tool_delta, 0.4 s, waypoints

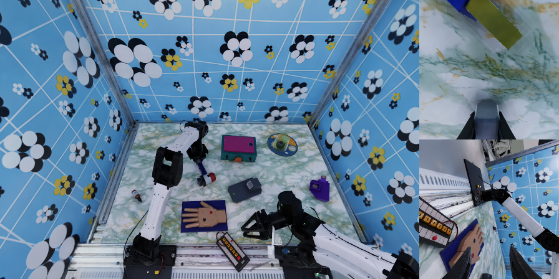R 132 741 179, -95 19 -26, -24 -95 21, 44. L -61 861 559, 4 100 -8, 91 0 41, 24. Camera 883, 0 77 64, 100 0 0

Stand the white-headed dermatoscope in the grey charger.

R500500500500500500499 L463482455499499513476
